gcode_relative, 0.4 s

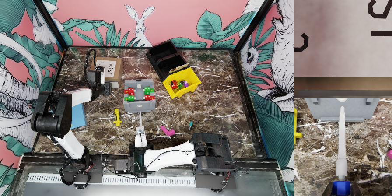R 107 38 72, 76 6 -65, 7 -100 0, 21. L 417 264 32, 62 -4 -79, -5 -100 2, 65. Camera -97 6 875, 47 1 -88, 2 -100 0

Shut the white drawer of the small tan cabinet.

T1 G91 G1 X0.0 Y0.0 Z0.0 A0.0 B0.0 C0.0 S0.0
T2 G91 G1 X-0.4 Y-0.3 Z-0.6 A0.1 B-0.1 C0.4 S65.2
